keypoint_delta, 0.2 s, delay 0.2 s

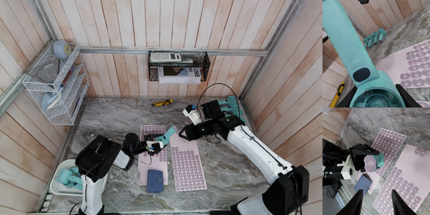R 125 676 414, -62 74 24, 73 44 53, 49. L 30 793 442, 91 12 40, 26 60 -76, 53. Camera 896, 2 76 64, 100 -3 0

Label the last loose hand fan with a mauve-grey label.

R550518498470447521462453541 L557497490463457590465521525
